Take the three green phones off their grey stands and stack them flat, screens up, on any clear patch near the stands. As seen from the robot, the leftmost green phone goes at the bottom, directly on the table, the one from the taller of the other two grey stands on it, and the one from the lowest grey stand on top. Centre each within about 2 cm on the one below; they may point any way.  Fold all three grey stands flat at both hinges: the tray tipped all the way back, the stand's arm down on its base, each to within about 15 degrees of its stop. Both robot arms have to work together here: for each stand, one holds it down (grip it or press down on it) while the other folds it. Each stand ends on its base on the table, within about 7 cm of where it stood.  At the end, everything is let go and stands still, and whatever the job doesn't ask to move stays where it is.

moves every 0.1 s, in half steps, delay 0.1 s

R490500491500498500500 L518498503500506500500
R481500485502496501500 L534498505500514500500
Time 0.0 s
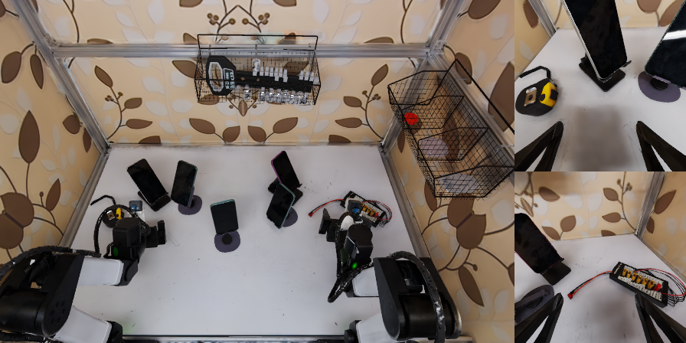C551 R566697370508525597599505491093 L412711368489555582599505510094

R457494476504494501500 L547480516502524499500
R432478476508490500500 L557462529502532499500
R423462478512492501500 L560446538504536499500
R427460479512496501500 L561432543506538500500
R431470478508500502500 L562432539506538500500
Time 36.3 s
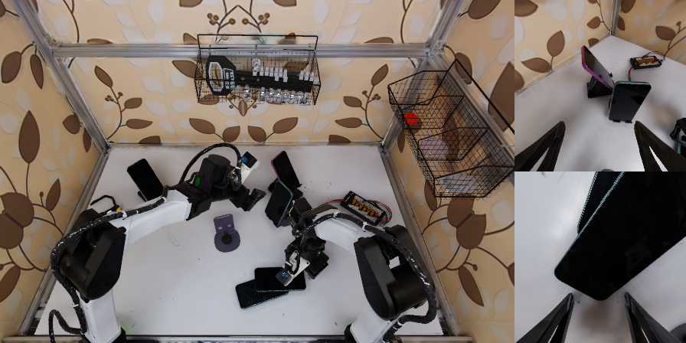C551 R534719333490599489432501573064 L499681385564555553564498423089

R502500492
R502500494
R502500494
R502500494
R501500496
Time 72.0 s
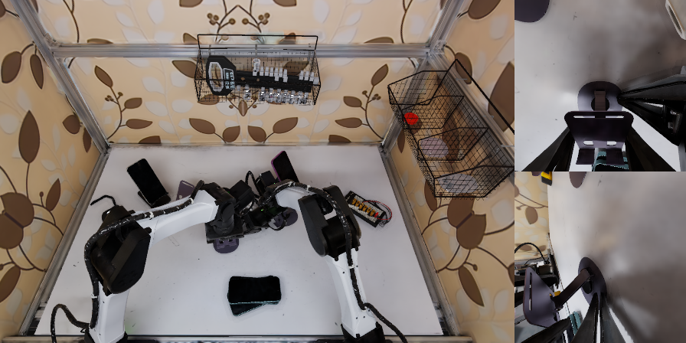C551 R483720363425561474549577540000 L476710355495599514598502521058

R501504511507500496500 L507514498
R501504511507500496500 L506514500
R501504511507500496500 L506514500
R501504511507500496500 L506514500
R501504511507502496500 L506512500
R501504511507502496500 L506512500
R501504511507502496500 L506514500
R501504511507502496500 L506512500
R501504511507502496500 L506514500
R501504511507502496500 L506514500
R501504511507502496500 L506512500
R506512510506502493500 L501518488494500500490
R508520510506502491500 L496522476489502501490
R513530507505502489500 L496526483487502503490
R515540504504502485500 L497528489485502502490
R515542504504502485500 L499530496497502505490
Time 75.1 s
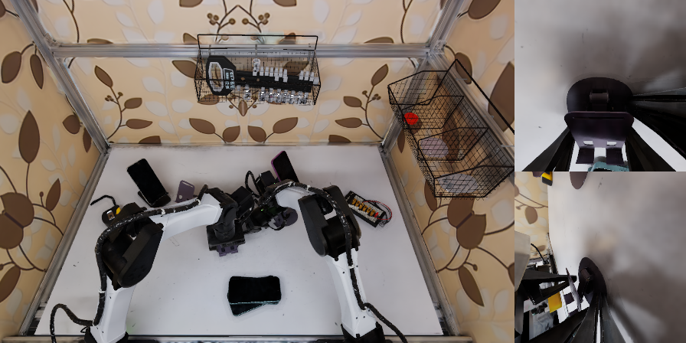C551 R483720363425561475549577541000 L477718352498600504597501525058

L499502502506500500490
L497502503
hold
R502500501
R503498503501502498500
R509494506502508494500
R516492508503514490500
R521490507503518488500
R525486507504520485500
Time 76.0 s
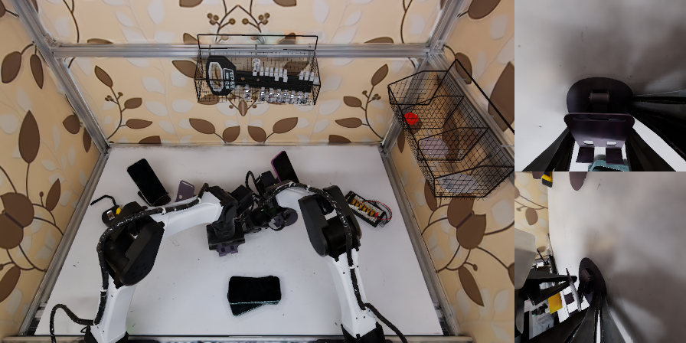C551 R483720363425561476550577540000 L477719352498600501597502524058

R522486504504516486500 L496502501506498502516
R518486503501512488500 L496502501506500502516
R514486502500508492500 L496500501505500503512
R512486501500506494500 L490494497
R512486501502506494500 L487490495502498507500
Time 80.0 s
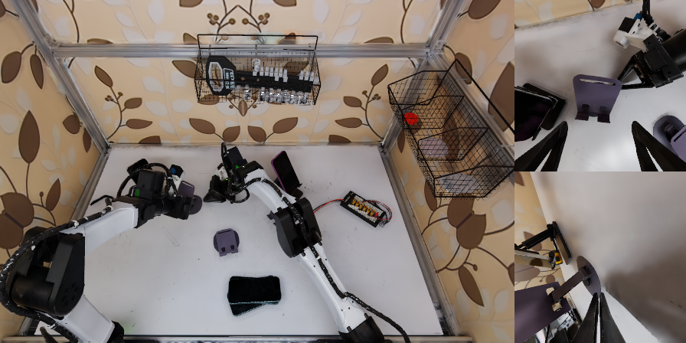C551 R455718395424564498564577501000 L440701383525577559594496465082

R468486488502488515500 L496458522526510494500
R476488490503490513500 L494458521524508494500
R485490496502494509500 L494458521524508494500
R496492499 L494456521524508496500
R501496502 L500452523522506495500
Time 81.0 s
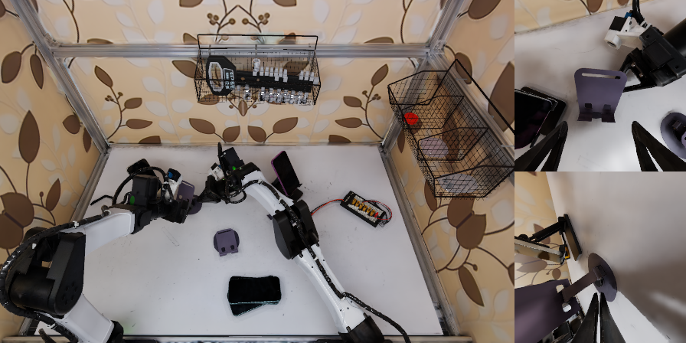C551 R451716394419558494558581504000 L438703383529573562592497460082

R504502501 L501456519517502496500
R504502501 L503466513513502497500
R504502501 L504482509506502500500
R504502501 L501494504
R503500503
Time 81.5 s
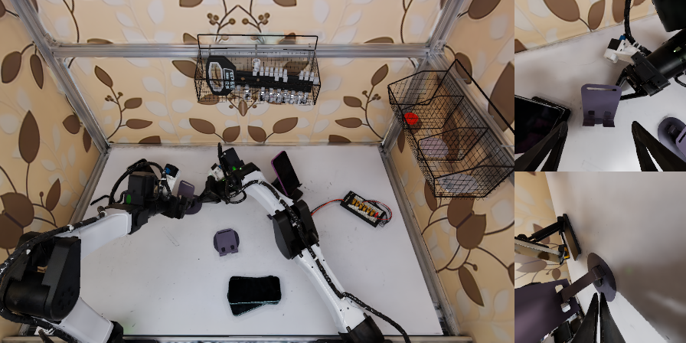C551 R451716393419558493558581504000 L439697385531568567591498459082

R503498503
R501494504
R499494502
R499494502
R501494502 L499504498
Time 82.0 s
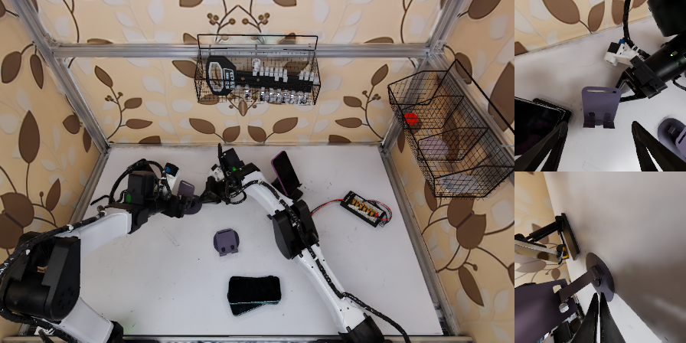C551 R451717393419558493558581504000 L439697385531567567591499459082

R501494502 L499506498
R499496502 L499506498
R499494502 L501504498
R499494502 L500504500
R497490503501500502500 L503508511
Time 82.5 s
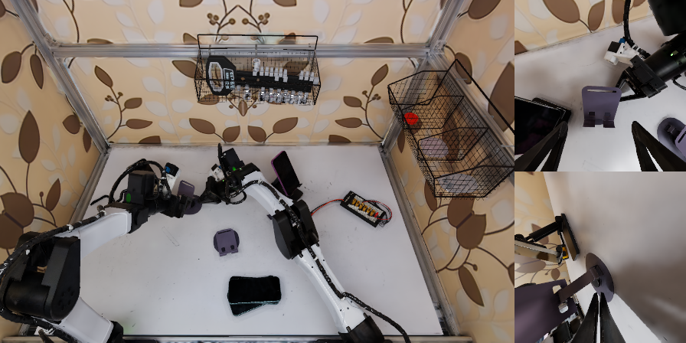C551 R451717393419559493559581504000 L439697385531568567591499459082

R493486504503500505500 L507512520
R495496503 L512524532
R496504501503498505500 L517534537498500501500
R498516499 L522534537
R501518498 L522526535
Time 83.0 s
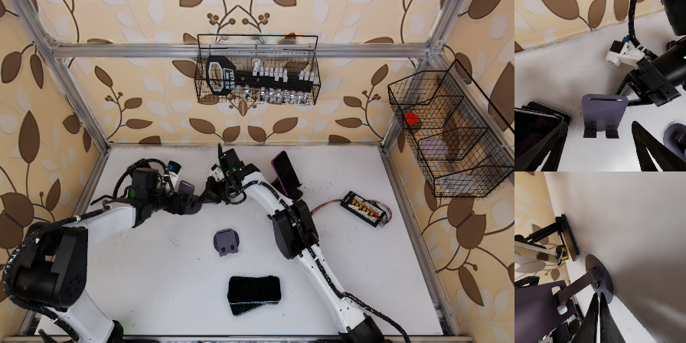C551 R451717394419558494558581505000 L439699389531569565591498459082

R503526495499500502500 L519514523
R506526493498500499500 L518508517
R511536490494502492500 L513506512
R513546489490504489500 L510504511
R514546487490504489500 L508506508
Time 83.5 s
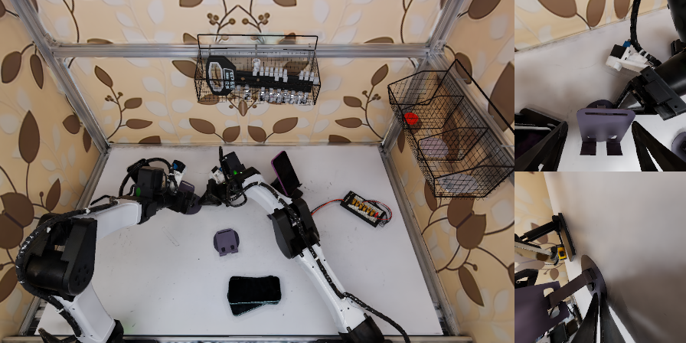C551 R451720393418557494557582506000 L441703392531569565591499458082

R513546489491504487500 L509504506
R513546489489504487500 L509504506
R515546489489504487500 L509506506
R515544489489504487500 L507506506500498500462
R515544489489504487500 L505504503500498500462
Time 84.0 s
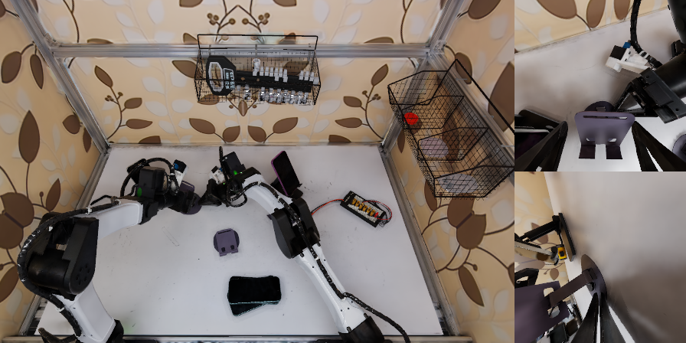C551 R451720393418557494556582506000 L442703393531569566591499458073

R515544489489504487500 L501500502500498500480
R513542489488504489500 L498500501502498501486
R513542489490504489500 L498500501502500501486
R513540491490504489500 L499500502502500501486
R513540491490504489500 L499504498500500500490
R511538490492504492500 L496510493
R511538490492504492500 L492532475489500503490
R513540491492502490500 L486554457480500505490
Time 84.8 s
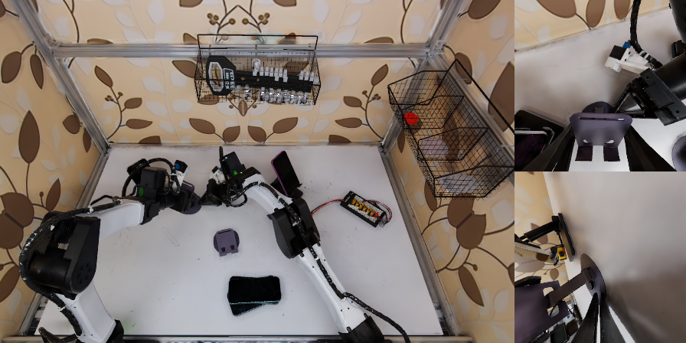C551 R451720393418557494557582505000 L442703393531569566591499459059

R513540491492502490500 L486556457476504506490
R511538490492502490500 L486558459471510507490
R511538490492502490500 L488548468476510504490
R511538490492502492500 L490540475484510500490
R511538490492502492500 L487540470495506495490
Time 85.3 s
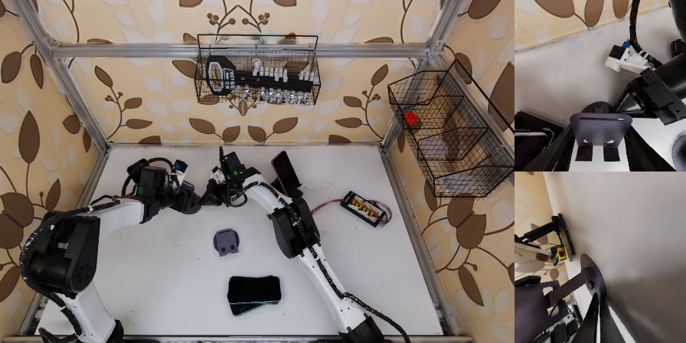C551 R451720393418557494557582505000 L442703393532569565590499457059

R511540490492502492500 L486542465505504489490
R511538490492502492500 L485542463514502485490
R511538490492502492500 L483540463517500482490
R511538490492502492500 L484538465517500482490
R509538490492502492500 L484534467518500480490
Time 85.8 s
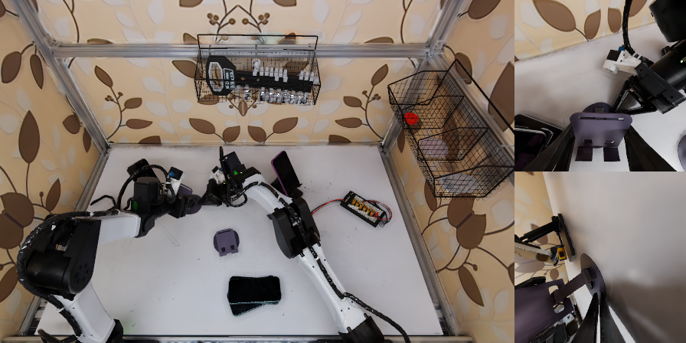C551 R451720393418557494557582505000 L441704391538556573589499455059

R511538490492502492500 L486532467518500480490
R511538490492502492500 L485530469520500478490
R511538490492502492500 L486540467520500478490
R509538490492502492500 L484550465521500476490
R509538490492502492500 L485568463513500483490
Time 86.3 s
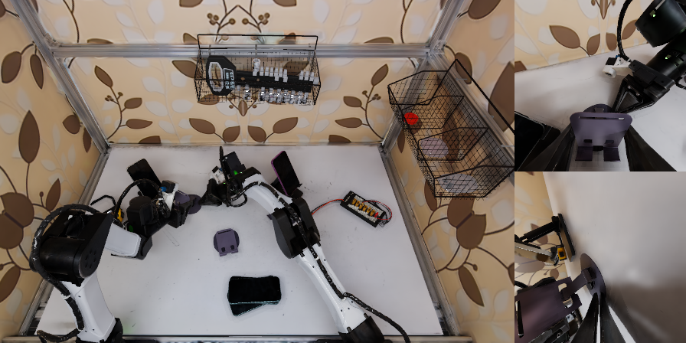C551 R451720393418557494557582505000 L440707388543535583589499454059

R511538490492502492500 L487584464505500489490
R511538490492502492500 L489588462484500500490
R511538490492502492500 L490592460464500511490
R509538490492502492500 L490590460443500520490
R509538490492502492500 L489590456431500528490
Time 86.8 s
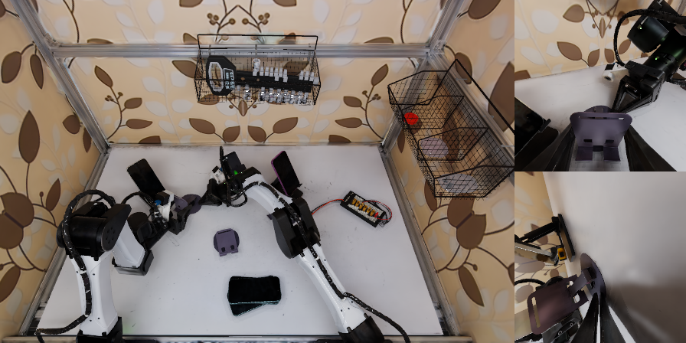C551 R451720394418557494557582505000 L439709387546518587588499453059

R509538490492502492500 L487590453424498532490
R509538490492502492500 L486590451422498531490
R509538490492502492500 L483590446419498533490
R509538490492502492500 L482588442419498533490
R509538490492502492500 L479586439419498533490
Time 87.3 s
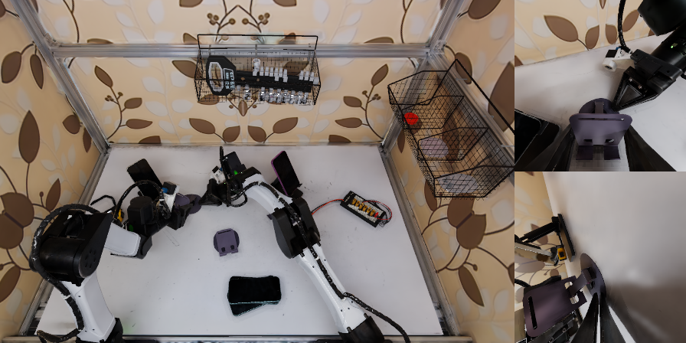C551 R451720394418557494557582505000 L439709388543542580588500453058

R509538490492502492500 L475584436419496535490
R509538490492502492500 L474582433419496535490
R509538490492502492500 L473580429419496535490
R509538490492502492500 L471578427421496535490
R509538490492502492500 L471576422421498533490
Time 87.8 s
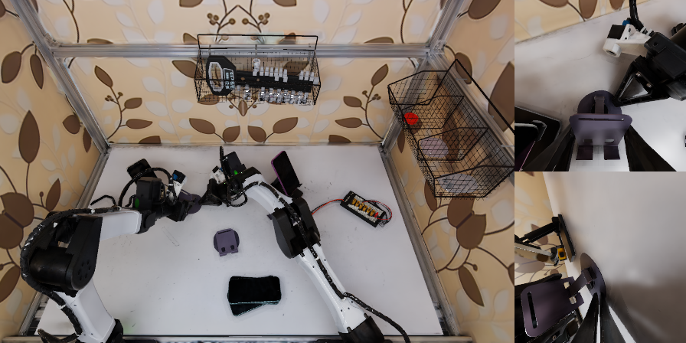C551 R451720394418557495557582505000 L440710389533570563588500453058

R509538490492502492500 L471574420421498533490
R509538490492502492500 L470572418421498533490
R509538490492502492500 L470570416421498533490
R509538490492502492500 L470568416421498533490
R509538490492502492500 L470570416421500535490
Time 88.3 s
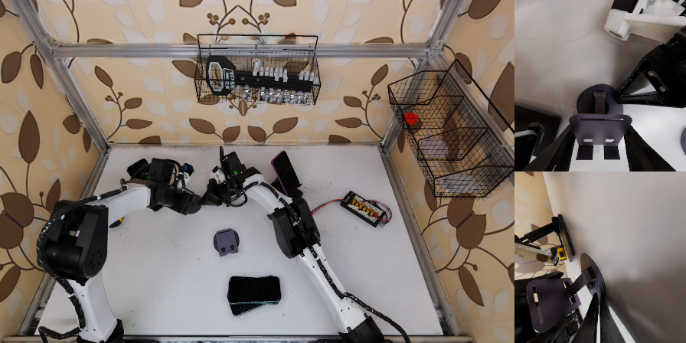C551 R451720394418557495557582505000 L440711390521588542589501453058

R509538490492502492500 L470572416419500535490
R509538490492502492500 L472578418419500535490
R509538490492502492500 L473584421419500535490
R509538490492502492500 L478594432422498531490
R509538490492502492500 L482604444427498527490
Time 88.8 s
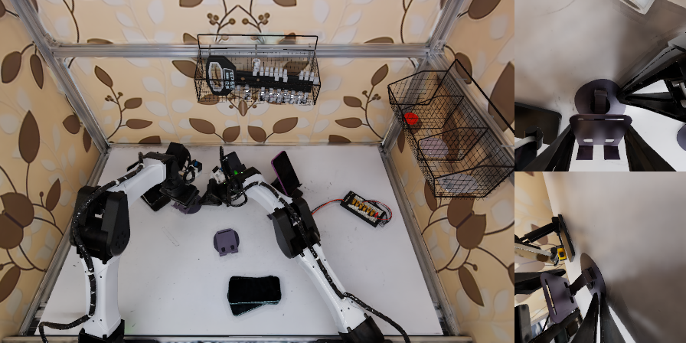C551 R451720394418557495557582505000 L440713391506599514588502453058

R509538490492502492500 L482602448441498520490
R509538490492502492500 L487592453456496511490
R509538490492502492500 L488568458468496504490
R509536490492502492500 L490566458472496503490
R506530491494500492500 L493552465479496503490
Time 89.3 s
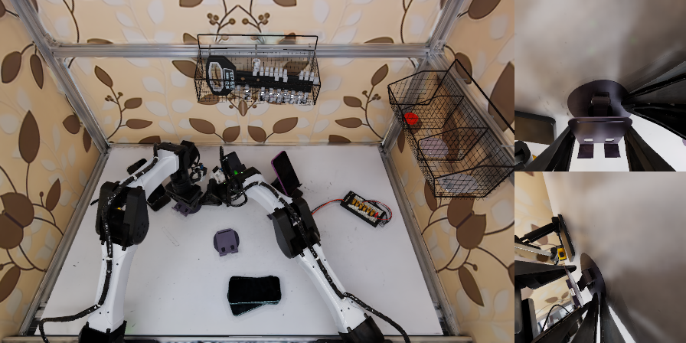C551 R451720394418557495557582505000 L440717390496600497588502452058

R504526491493500494500 L493542471483496502490
R504522493495500495500 L494534476485496500490
R502520492 L495528478487498501490
R502518494 L495522480488498499490
R502514494497500497500 L496518483490498499490
R499512496498500499500 L498514485492498498490
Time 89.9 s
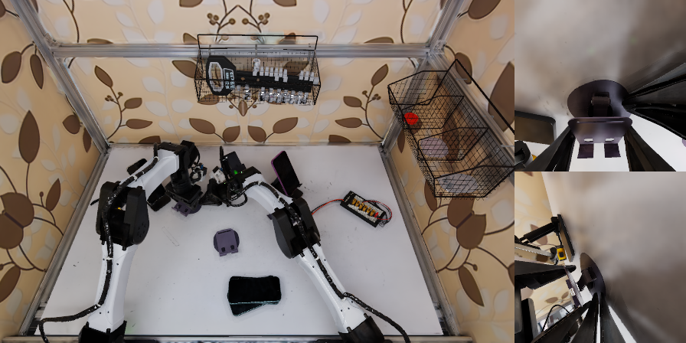C551 R451720394418558494557582504000 L440717390496600497588502453058

R499510496 L497508489492498498490
R499508498499498502500 L498502491494498498490
R499508496 L500500492
R499508496 L498500491
R499508496 L498500491
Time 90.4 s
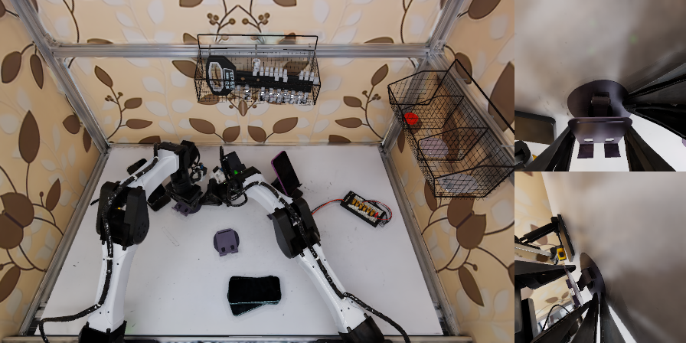C551 R451720394418558494557582504000 L440717390496600497588502453058

R499508496 L498500491
R497508495 L499500489
R497508495 L499500489
R497506495 L499500489
R497506495 L499500489
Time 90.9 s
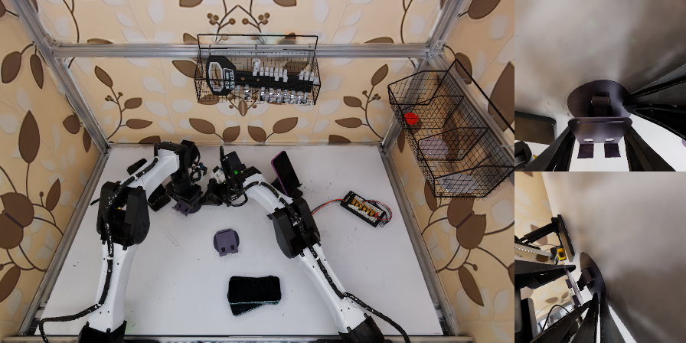C551 R451720394418558494557582504000 L440717390496600497588502453058

R497508495 L499500489
R497508495 L499500489
R499508496 L499500489
R499506496 L499500489
R497508495 L498500491
R499506496 L500500492
R499506496 L500500492
R499506496 L500500494
R499508496 L500500494
R499508496 L500500494
R499508496 L500500494
R499508496 L500502494
R499508496 L500500494
R499508496 L500500494
R499508496 L502500494
R499500498 L502500494
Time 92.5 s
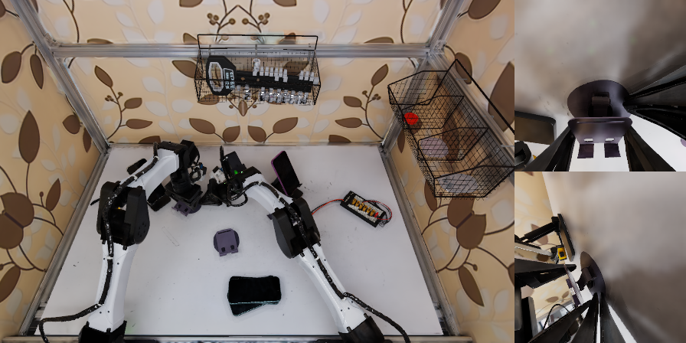C551 R451720394418557494557582504000 L440717390497600496588501453058

R498490499502500501500 L501502496
R498478499503500503500
R499464502 L501502498
R510452501
R520438503 L500502500
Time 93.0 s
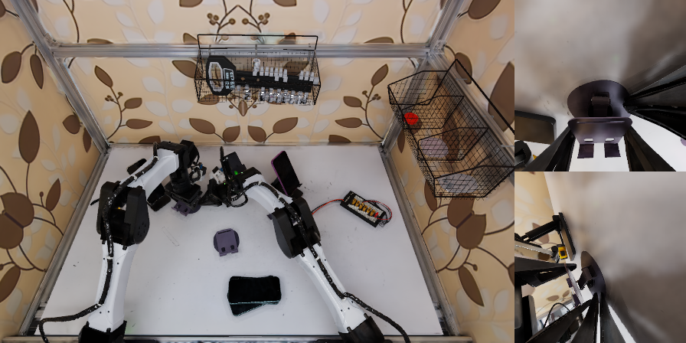C551 R451720393417556493556583505000 L440717390497600495588501453058

R530426506
R535414509506500502500 L499504504
R528414513507500504500 L498504508504500501517
R520414520511500507500 L498504508504500501517
R507406522515500512500 L496506507505500503513
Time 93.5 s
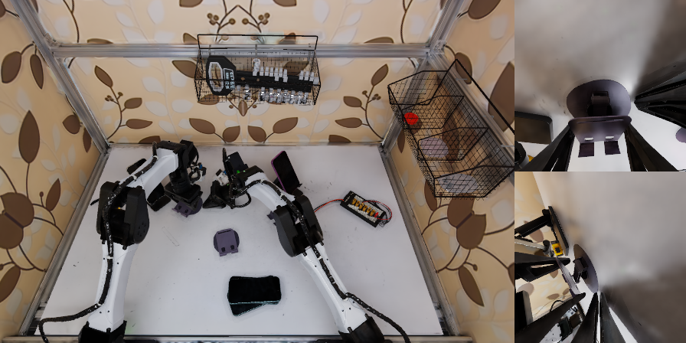C551 R455720390420560489560580500000 L440717389499600493589497454067

R500406523517500513500 L494506509505502505500
R499406527518500511500 L492500506505502505500
R499406529518500511500 L493494504505502505500
R506402524518504509500 L493482502503502505500
R510400523520504511500 L494470500
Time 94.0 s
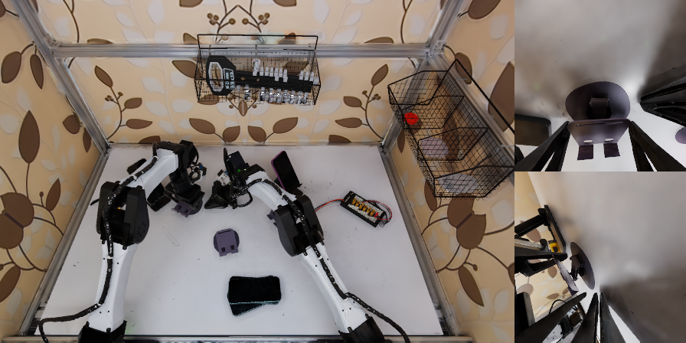C551 R457720390422561488562578499000 L441717389500600494589497454074

R527394507521508507500 L494450498
R543388493522512502500 L496434501505500503500
R550378482524514502500 L506428510508502502500
R547370485528516503500 L516426517508504500500
R530364504532514510500 L522436518508504500500
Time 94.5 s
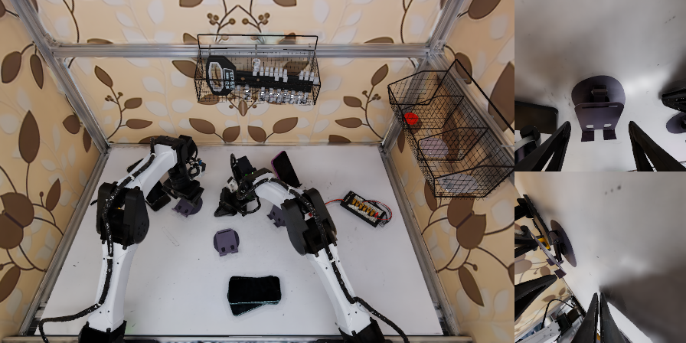C551 R468720380429570489570570492000 L441710390500600495589498454074

R527354509537514516500 L538460512509506496500
R504354532540510523500 L531490493
R487354544539506527500 L526500488
R467356562541504531500 L517500492
R465364557537502532500 L510498494
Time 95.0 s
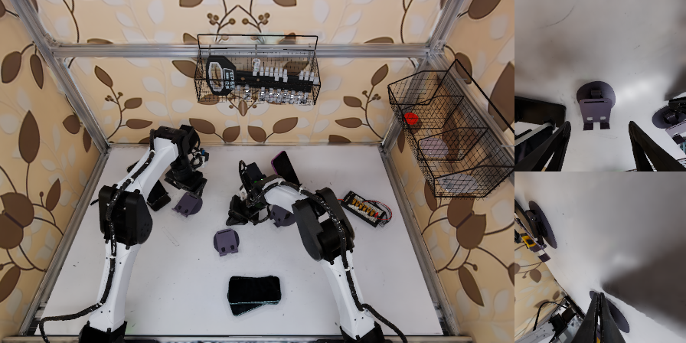C551 R477719373436576493576563488000 L445703393502600500588498452074

R466364553535500532500 L507498496
R466364551535500532500 L507498498
R491360529534504527500 L532492502505504495500
R514366504532508521500 L556486508513508489500
R518398492523506514500 L553486510513508489500
